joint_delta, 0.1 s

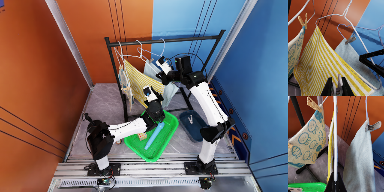R joints 25 109 131 -52 -21 -16, 433 -36 401, 60 66 -46, 77 -64 9, 3. L joints -59 100 75 46 -72 -6, 356 12 363, 97 22 11, 15 -89 43, 16. Camera -129 54 877, 64 -1 -77, -1 -100 0

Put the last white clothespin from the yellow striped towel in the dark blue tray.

R500500500500500500497 L468497477460545446484
